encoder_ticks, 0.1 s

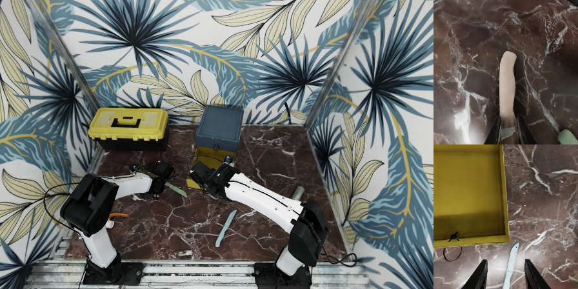R joints 53 94 81 -70 30 64, 261 -103 182, 45 -20 -87, -26 -96 9, 40. L joints -25 105 54 -28 -42 -72, 343 264 31, 40 52 -75, 78 -63 -3, 18. Camera -102 -60 920, 61 0 -79, 0 -100 1
2646,3112,2967,1255,2391,2778,40,1762,3246,2659,1734,1575,1227,18

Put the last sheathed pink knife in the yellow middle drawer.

2750,3070,2870,1260,2396,2987,40,1688,3126,2715,1654,1591,1349,0
